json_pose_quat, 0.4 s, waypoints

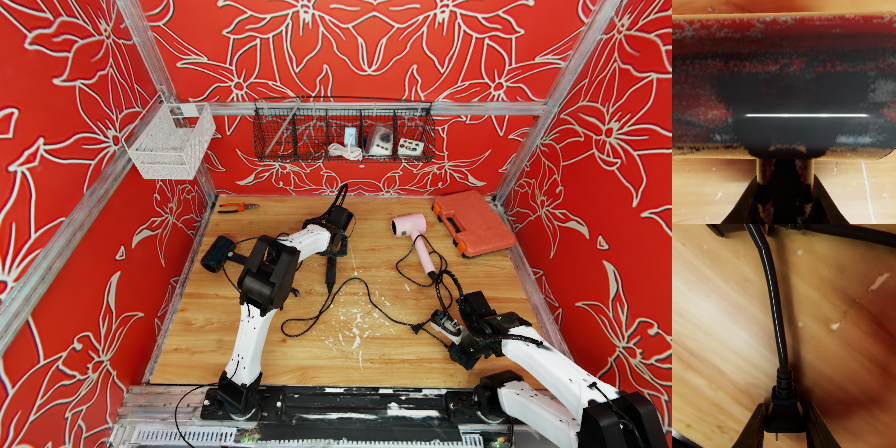R 128 -257 17, 10 9 -99, 68 -73 0, 27. L 469 91 30, 46 -1 -89, -4 -100 0, 33. Camera -151 65 889, 65 1 -76, 1 -100 -1
{"right": {"position": [0.128, -0.257, 0.017], "rotation": [0.025, -0.929, -0.364, -0.064], "gripper": 0.027}, "left": {"position": [0.469, 0.091, 0.030], "rotation": [0.003, 0.972, -0.019, 0.235], "gripper": 0.033}}

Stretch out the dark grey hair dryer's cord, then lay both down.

{"right": {"position": [0.130, -0.258, 0.047], "rotation": [0.018, -0.927, -0.369, -0.069], "gripper": 0.000}, "left": {"position": [0.466, 0.092, 0.061], "rotation": [0.005, 0.970, -0.011, 0.242], "gripper": 0.000}}
